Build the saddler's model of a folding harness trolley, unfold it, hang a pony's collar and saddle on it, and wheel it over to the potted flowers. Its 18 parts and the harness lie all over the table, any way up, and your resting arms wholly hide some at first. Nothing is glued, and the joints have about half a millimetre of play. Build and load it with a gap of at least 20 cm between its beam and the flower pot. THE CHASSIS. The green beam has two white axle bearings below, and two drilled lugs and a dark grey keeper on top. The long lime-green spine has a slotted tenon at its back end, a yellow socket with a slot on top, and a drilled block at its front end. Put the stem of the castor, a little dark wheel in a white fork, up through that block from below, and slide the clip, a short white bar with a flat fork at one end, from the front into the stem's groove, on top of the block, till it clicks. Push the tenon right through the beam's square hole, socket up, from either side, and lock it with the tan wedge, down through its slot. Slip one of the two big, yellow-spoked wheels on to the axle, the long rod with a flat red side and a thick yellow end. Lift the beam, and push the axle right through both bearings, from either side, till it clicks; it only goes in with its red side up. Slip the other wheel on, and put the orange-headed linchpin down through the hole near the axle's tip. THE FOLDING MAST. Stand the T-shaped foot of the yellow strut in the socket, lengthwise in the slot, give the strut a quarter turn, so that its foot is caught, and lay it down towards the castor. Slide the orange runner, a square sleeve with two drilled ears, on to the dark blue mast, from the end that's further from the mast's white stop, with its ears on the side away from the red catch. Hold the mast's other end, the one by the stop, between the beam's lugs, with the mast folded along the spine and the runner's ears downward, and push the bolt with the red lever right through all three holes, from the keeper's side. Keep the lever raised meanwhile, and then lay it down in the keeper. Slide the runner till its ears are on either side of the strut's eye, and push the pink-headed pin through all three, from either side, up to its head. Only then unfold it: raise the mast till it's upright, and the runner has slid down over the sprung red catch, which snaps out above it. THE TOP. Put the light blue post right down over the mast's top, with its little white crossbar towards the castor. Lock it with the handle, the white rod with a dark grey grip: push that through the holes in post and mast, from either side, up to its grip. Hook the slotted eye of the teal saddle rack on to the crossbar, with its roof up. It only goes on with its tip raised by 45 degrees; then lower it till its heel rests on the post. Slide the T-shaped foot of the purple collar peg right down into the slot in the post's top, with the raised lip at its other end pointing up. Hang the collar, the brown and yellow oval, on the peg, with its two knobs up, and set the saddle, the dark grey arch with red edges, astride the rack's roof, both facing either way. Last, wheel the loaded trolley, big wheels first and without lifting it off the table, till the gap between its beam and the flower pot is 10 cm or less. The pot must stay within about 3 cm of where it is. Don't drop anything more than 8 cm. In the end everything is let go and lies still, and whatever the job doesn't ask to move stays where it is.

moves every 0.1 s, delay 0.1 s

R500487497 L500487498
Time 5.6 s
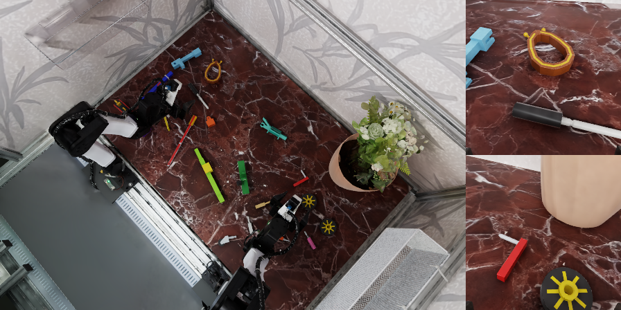C578 R559775263565537566575483436094 L455779368559544568576498435094

R499475495499500501500 L499475497
R498453490496501506466 L498453494496501504465
R498439486492503512466 L498438492493503508465
R495438483488504518482 L497434488488504513482
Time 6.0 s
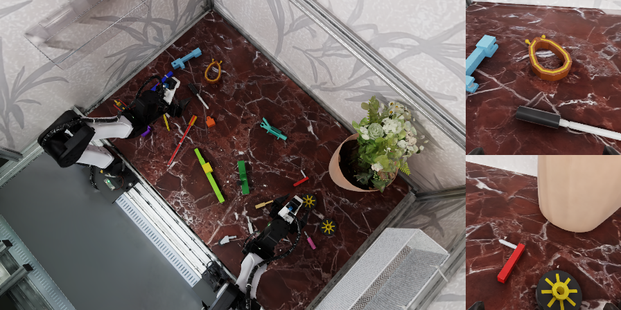C578 R559765262566538565574484435070 L454769367559545568576498435069

R489452476482504525500 L491447481482504519500
R484473470476504531500 L486464474476505525500
R481480466474505533500 L482470470474506527500
R479476465476506533500 L480466468474507526500
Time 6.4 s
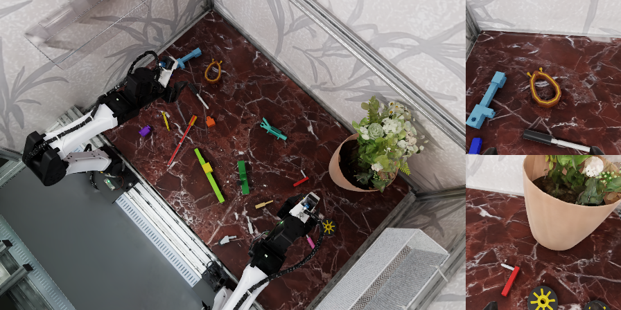C578 R560738259562550560573489433061 L455742367556554563575499434060

R478474465478506533500 L480464467475507526500
R478474465479507532500 L480466467475507525500
R476472465480507531500 L479465466476506524500
R476477468483505525500 L479473468480505520500
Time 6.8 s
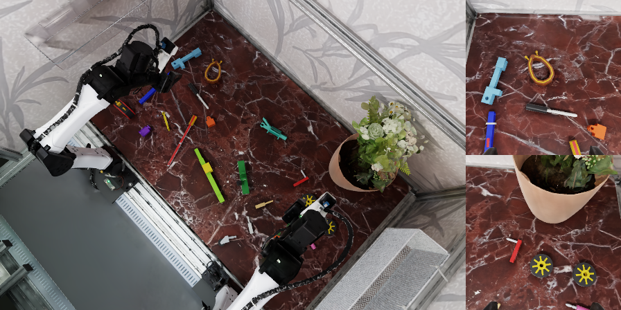C578 R559721254551572547571496430061 L454722363547573549572500430060

R476481470486503520500 L480479470484504516500
R478497474489502515500 L481496474488503512500
R483504481492501511500 L486503481491502509500
R488509487495501508500 L490508486493502506500
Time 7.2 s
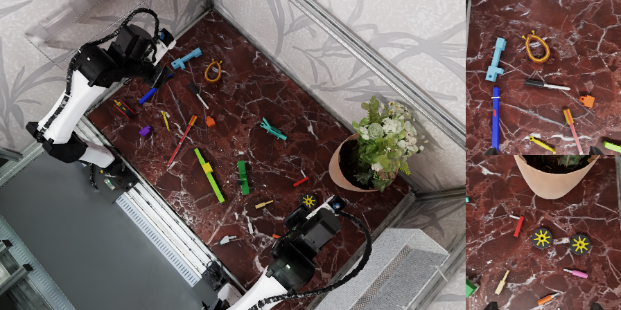C578 R555713248541583538569499428061 L451713358539583539570500429060

R493505493497501505500 L496504491496502503500
R496502496499501503500 L499500495
R497501497 L500498496
R498500499 L500498497
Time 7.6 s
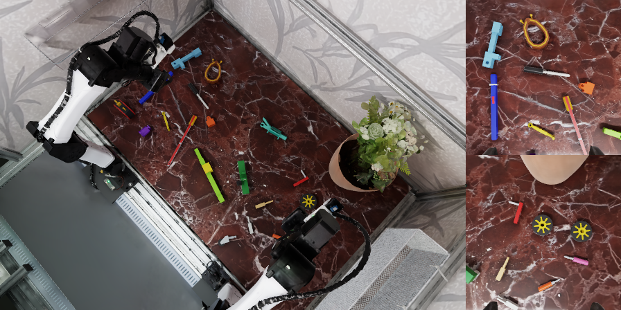C578 R553714246537586535569499428061 L449715356536586535570500429060

L500498498
hold
hold
hold
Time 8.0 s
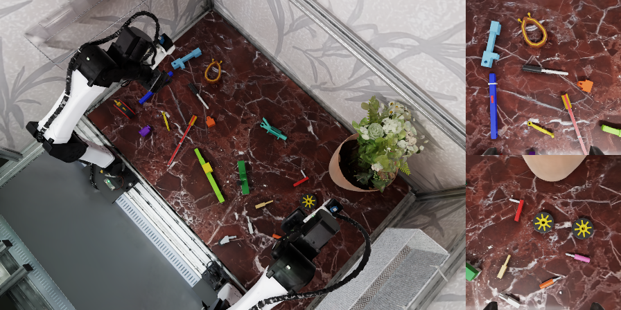C578 R552715246536587534569500427061 L449715355536587534569500428060

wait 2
R496498502500501504500
R492495504501502508500
R483504512500505514500
R473515518499507520500
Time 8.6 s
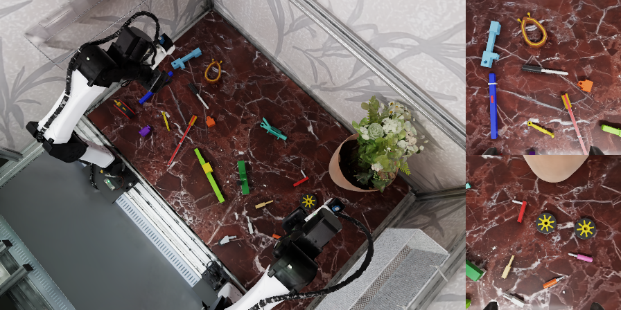C578 R552713247534587535567503426061 L449715355536587534569500428060

R467527522497507522476
R466531525496508521476
R469529522497508518487
R471531522496509517500
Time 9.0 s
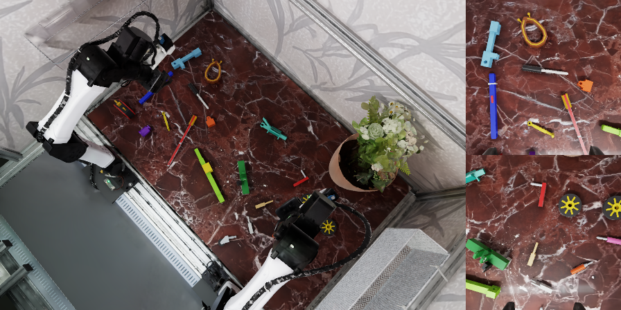C578 R545719255519593532561514422037 L449715355536587534569500428060

R472534522495509516500
R472537525494509516500
R480528518495507512500
R481527518496507510500
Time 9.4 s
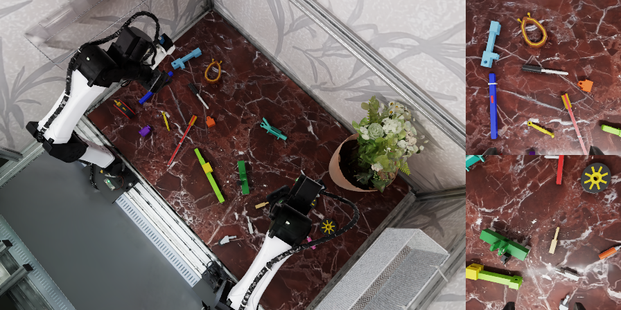C578 R537728262507596527552519417037 L449715355536587534569500428060

R481527520495507510500
R475533524494507511500
R481528519495505509500
R481529517494506509500
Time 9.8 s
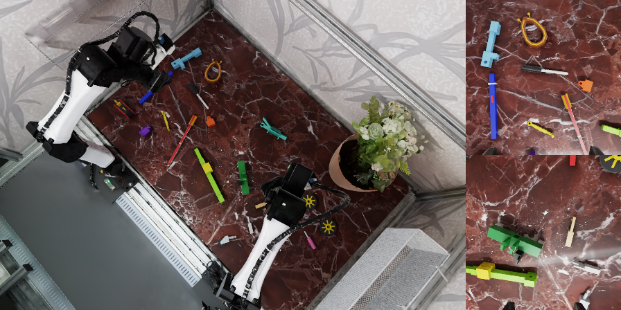C578 R532735268499597522544520413037 L449715355536587534569500428060

R480529518494507509500
R476534522492508510500
R480529517493505508500
R480529516492506508500
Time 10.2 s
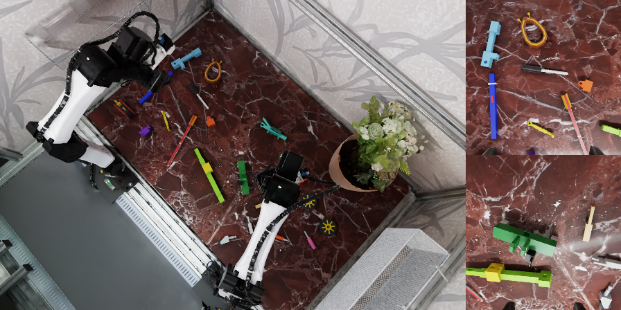C578 R527743274492598517537519409037 L449715355536587534569500428060

R480528516492507508500
R477532518490508509500
R480525515492506507500
R483521512493506506500
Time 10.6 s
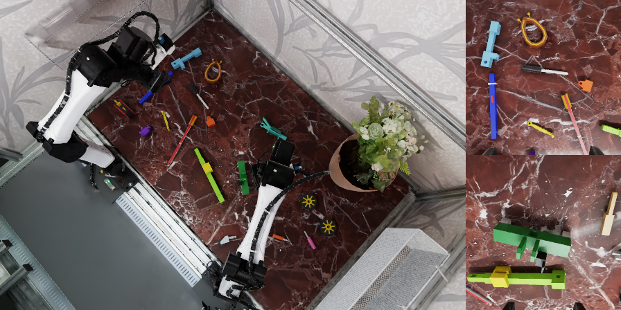C578 R522753280485598511529514405037 L449715355536587534569500428060

R485516509494506505500
R485515509493505505500
R485516508493504505500
R486515505493503505500
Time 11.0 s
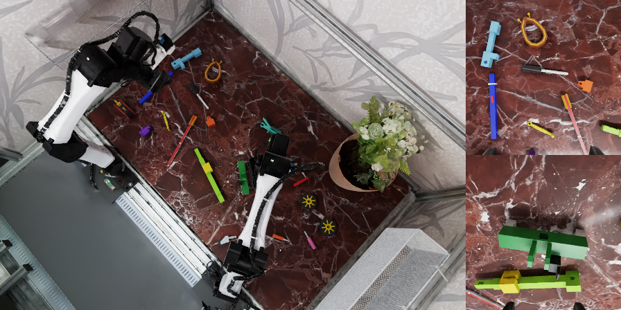C578 R519758285481598508522512403037 L449715355536587534569500428060

R487512500493502504500
R489508497494501503500
R489508496493501503500
R489509496492501503500
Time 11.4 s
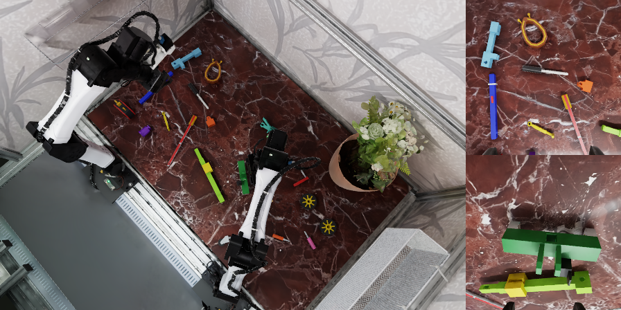C578 R517761287478597506518510402037 L449715355537587534569500428060

R489511497491502504500
R488512496490502504500
R489509493492501503500
R490506492493500502500
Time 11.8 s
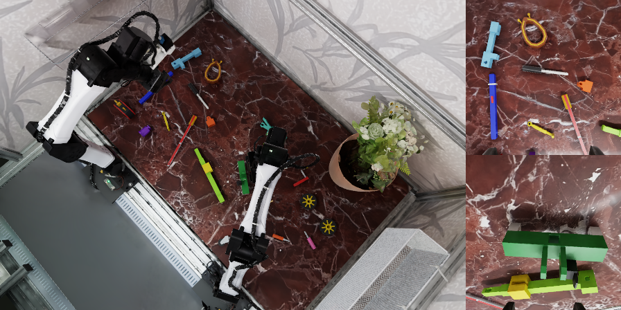C578 R517763289476597503515506401037 L449715355537587534569500428060

R491503491494499502500
R491503491495499502500
R491503492495498502500
R492503492495498501500
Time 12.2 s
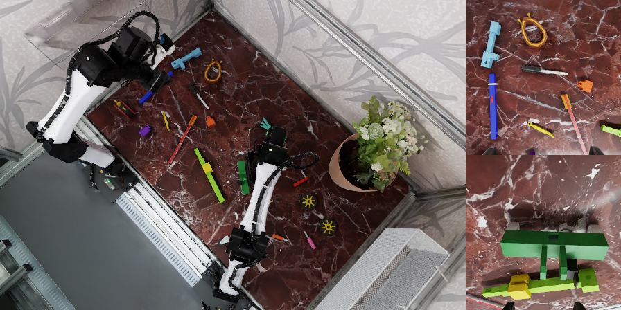C578 R516763288476597502513505401037 L449715355537587534569500428060

R493503493495498501500
R496503494496499501500
R499503496
R501501499
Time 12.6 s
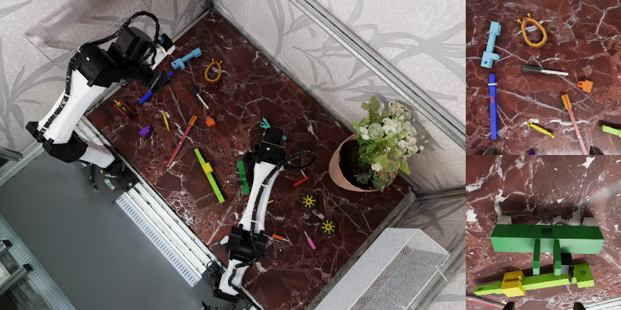C578 R514764287474597498515502401037 L449715355537587534569500428060

hold
hold
hold
hold
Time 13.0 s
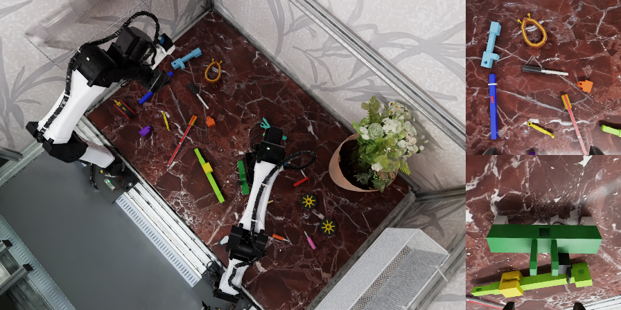C578 R514764286474596497515501401037 L449715355537587534569500428060

hold
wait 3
R499504500
R498507499
R497510499
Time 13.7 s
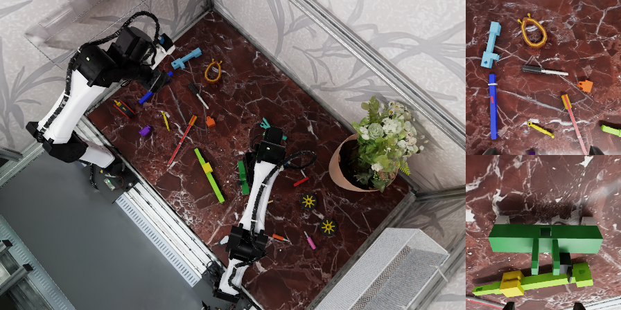C578 R514764287474597497515501401037 L449715355537587534569500428060

R497512499
R497510500
R496509501
R495508501
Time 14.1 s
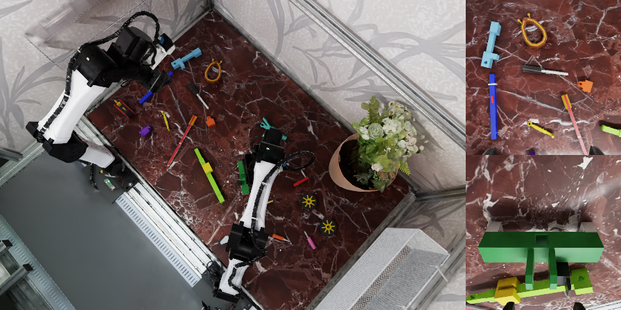C578 R514769286473596495515499401037 L449714355537587534569500428060

R495506502503500498500
R494505502504499498500
R494504502504500498500
R495503502504500499500
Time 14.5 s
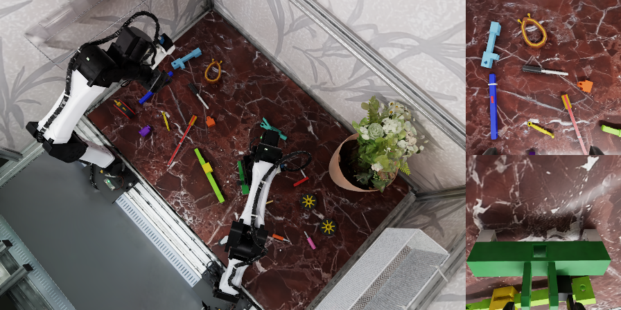C578 R512774285473596494515498401037 L449714355537587534569500428060

R496500503505500499500
R496497503505500499500
R496497502505500499500
R495497502504500499500
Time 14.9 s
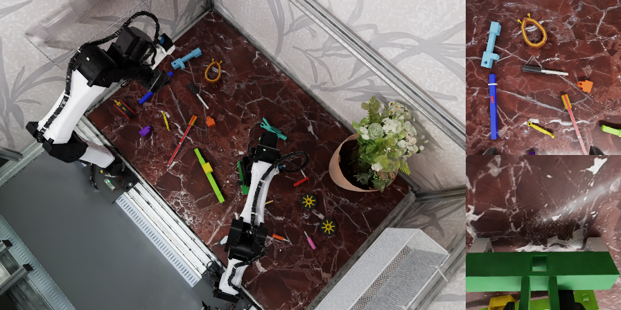C578 R512777285473596494515498401037 L449714355537587534569500428060

R495496501504500499500
R495495502504500499500
R495495501504500499500
R496494501504500499500
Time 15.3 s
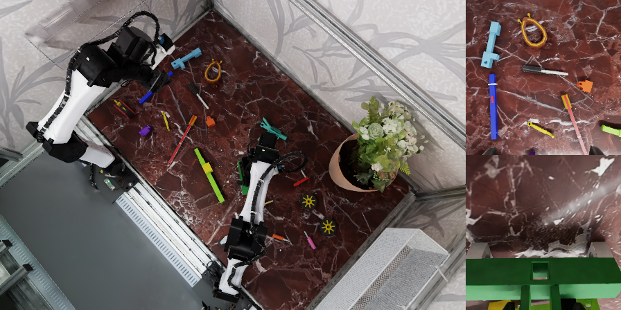C578 R511779285473596494515498401037 L449714355537587534569500428060

R496492501504500499500
R497490501504500499500
R497490501504500499500
R496490501504500499500
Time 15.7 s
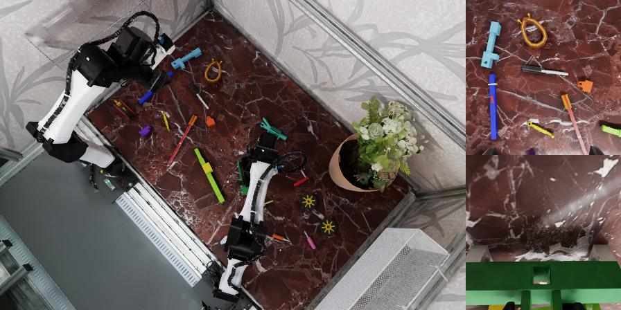C578 R511780286474596494515498401037 L449714355537587534569500428060

R497490501504500499500
R498493501
R500497501
hold
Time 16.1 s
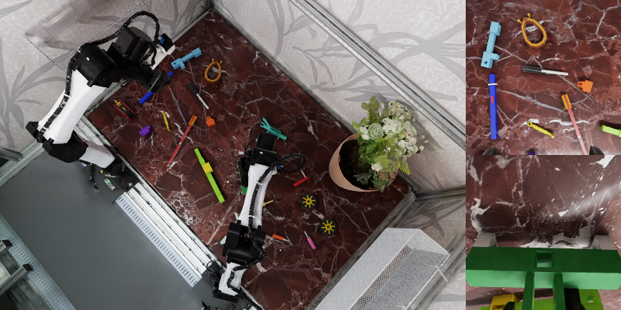C578 R510777286475597498515502401037 L449714355537587534569500428060

R500503499
R500502499
R500502499
hold
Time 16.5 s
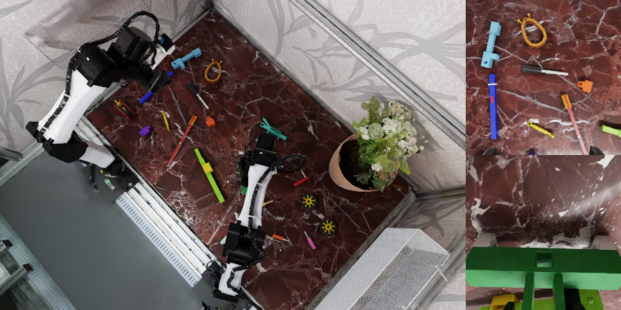C578 R510777286475597498515502401037 L449714355537587534569500428060

hold
R500501500499500500463
R500501500499500500463
R500501500499500500475
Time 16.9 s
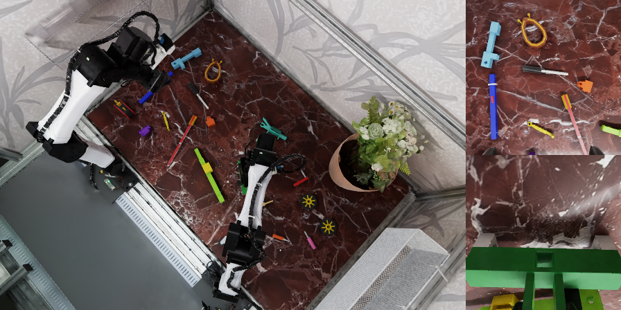C578 R510777286475597498515502401026 L449714355537587534569500428060

R500501500499500500475
R500501500499500500475
hold
hold
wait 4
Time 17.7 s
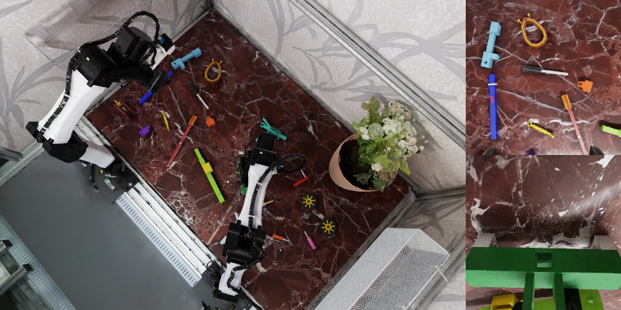C578 R510777286475597497515501401026 L449714355537587534569500428060

hold
R500495500
R500490500
R500486500
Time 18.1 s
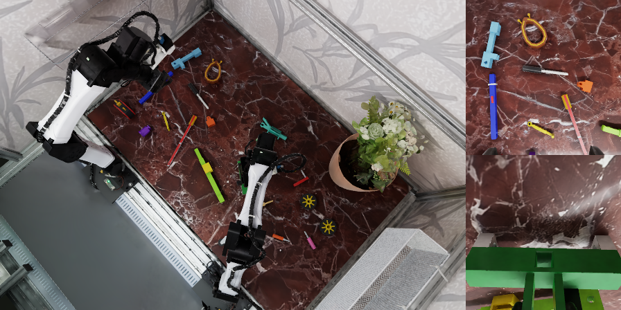C578 R510777286475597497515501401026 L449714355537587534569500428060

R499482499
R499484498501497500490
R500487497501495499490
R499488498503489498490
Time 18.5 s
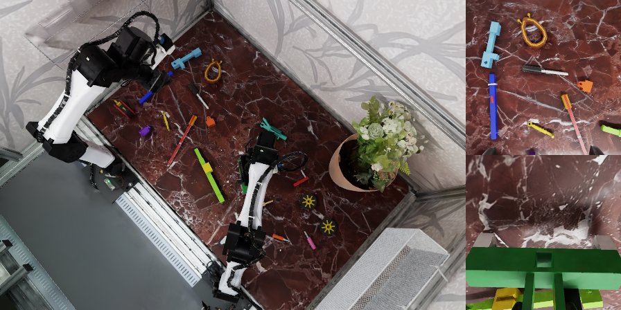C578 R511773286475597497515501401026 L449714355537587534569500428060

R499488499505483498490
R499488501507478497490
R500487502507475497490
R500487502508473496490
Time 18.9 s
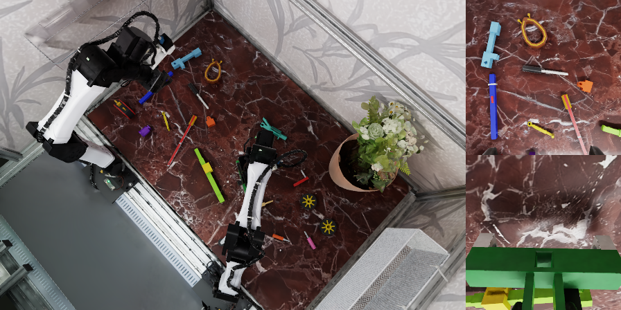C578 R510772286477597495528502404026 L449714355537587534569500428060

R500487503508471496490
R500490502507471496490
R500489503507471496490
R501490504507471496490
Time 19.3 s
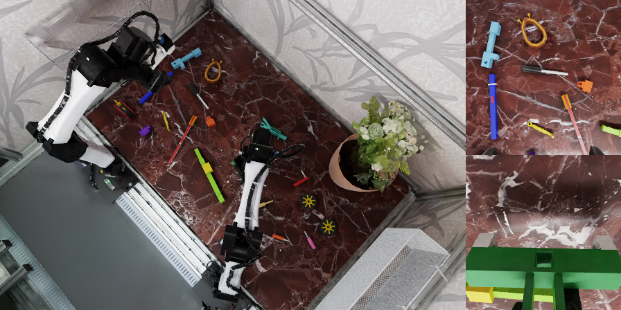C578 R510770287481598495552506415026 L449714355537587534569500428060

R501491504507471496490
R500493504507470496490
R500494504506470496490
R500493505506470496490
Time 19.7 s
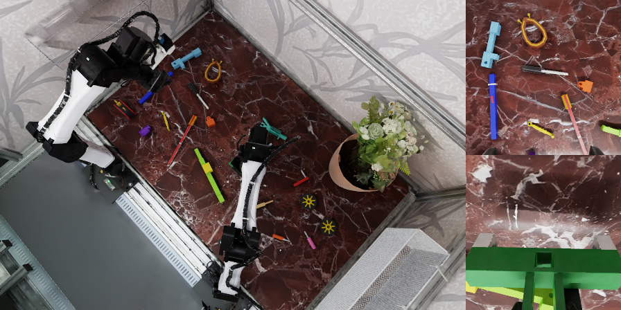C578 R509769287485599495572508431026 L449714355537587534569500428060

R500493507507470496490
R501494507506471496490
R501496506506471496490
R501495508506470496490
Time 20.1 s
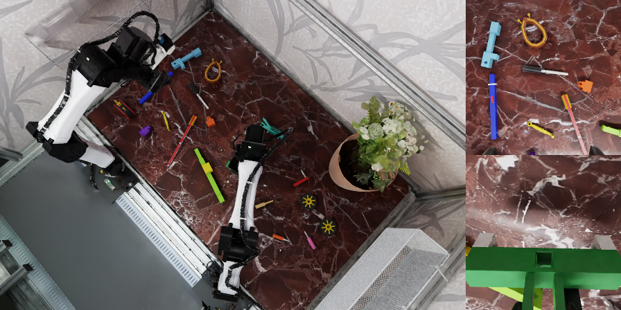C578 R509768288489599495588508453026 L449714355537587534569500428060

R501495508506470496490
R501495509506470496490
R501496509505470495490
R501496510505470495490
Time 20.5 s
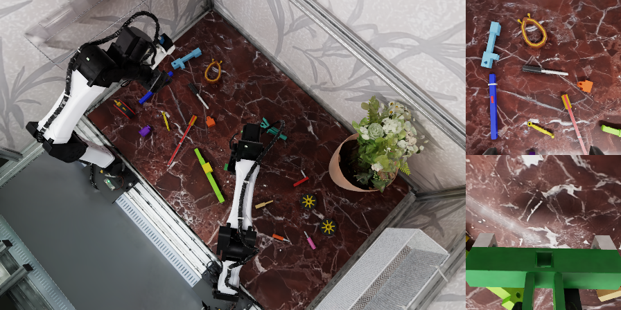C578 R508768289493600495597506478026 L449714355537587534569500428060

R501496510505470495490
R501496509505470496490
R501496509505471496490
R502497511505471495490
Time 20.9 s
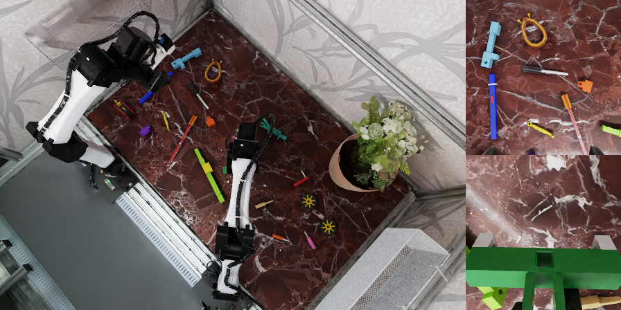C578 R507768290497600495600503505026 L449714355537587534569500428060

R501497512505470495490
R501497512505470495490
R501497513505470495490
R502497513504471495490
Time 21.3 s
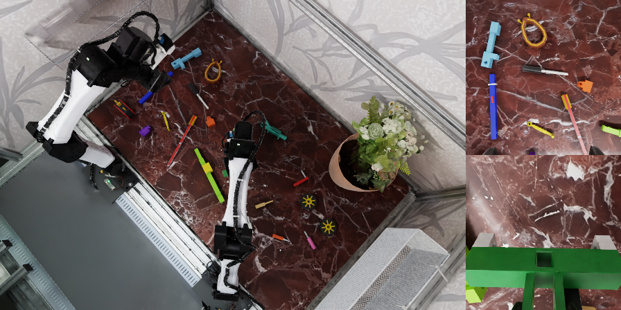C578 R507768290501600495595500532026 L449714355537587534569500428060

R502497512504471495490
R501497512504470495490
R501497512504470495490
R501498511503470495490
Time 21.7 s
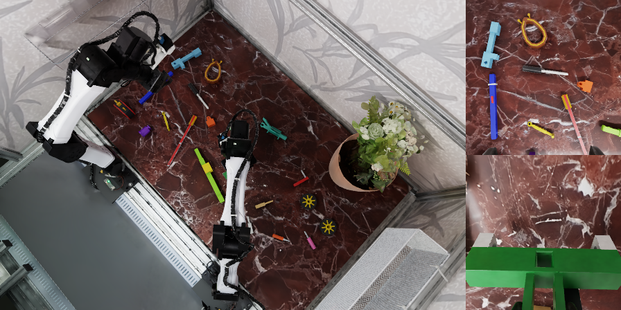C578 R507769292506600497583497555026 L449714355537587534569500428060

R501499511503470495490
R501499510502471495490
R501500510501471495490
R501501509501471494490
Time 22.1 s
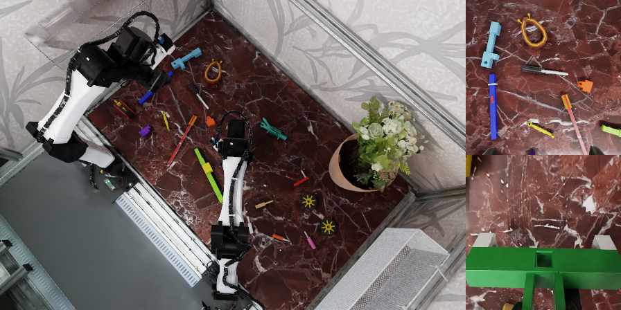C578 R506769294510600499565495575026 L449714355537587534569500428060

R501502509501470494490
R501502509501470494490
R502503508500471494490
R502502508500471494490
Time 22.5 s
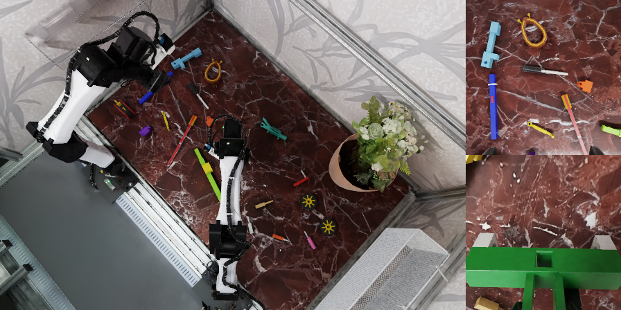C578 R506770295514599500543494590026 L449714355537587534569500428060

R502502508499471493490
R502503507499471493490
R501504506498471493490
R502505505498471493490
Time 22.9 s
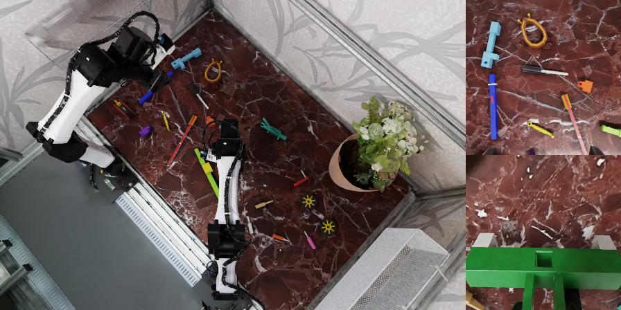C578 R505770296518598502518495598026 L449714355537587534569500428060

R503504506498471493490
R503504506499473493490
R503502506499475494490
R503502505500481495490
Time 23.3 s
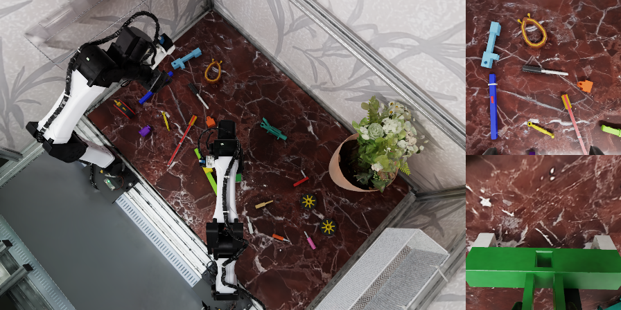C578 R505773296521598503492499600026 L449714355537587534569500428060

R503501505501486495490
R504503504502491496490
R503504504503494497490
R503504504503496498490
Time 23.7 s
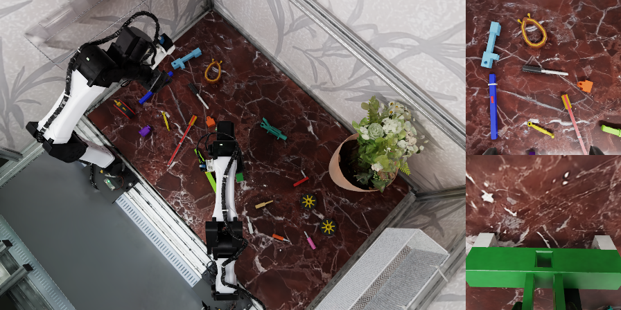C578 R505776297523597503480501598026 L449714355537587534569500428060

R503501504504497498490
R503499504503498498490
R503499503503498498490
R503499503503498498490
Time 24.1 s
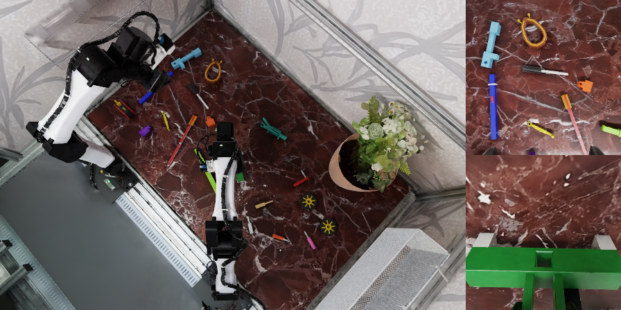C578 R505777297523597504479501598026 L449714355537586534569500428060

R503499502502498498490
R503499501502498498490
R502499501
R502499501
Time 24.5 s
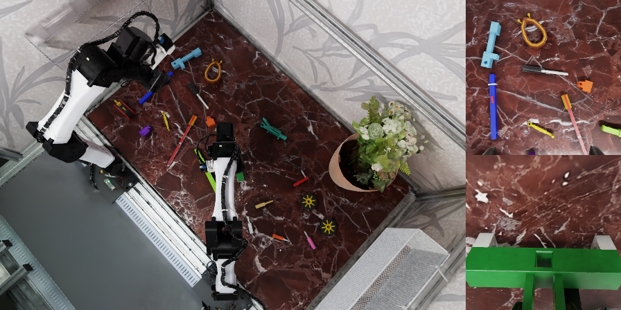C578 R505777297524597505478500598026 L449714355537586534569500428060

R502499501
R502498501
R502498501
R502499501
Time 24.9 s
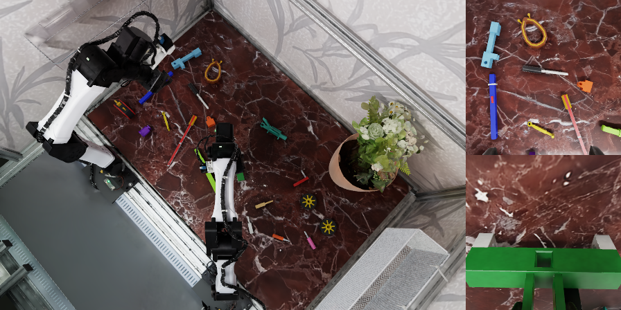C578 R506777297525597506477500597026 L449714355537586534569500428060

hold
hold
R500500500
R500501500
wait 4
R500501500500500500521
R500501500500500500521
R500501499500500500519
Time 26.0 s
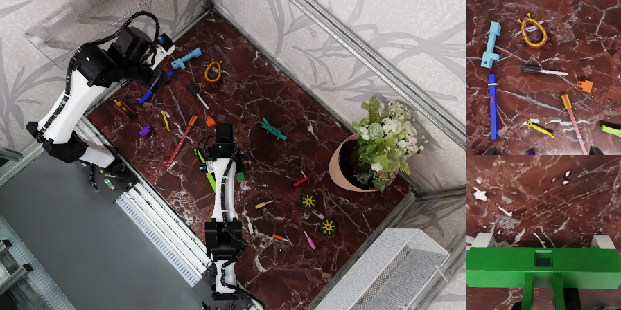C578 R506777298525597507477499597036 L449714355537586534569500428060

R499500498
R499499497
R499499498
R498499498
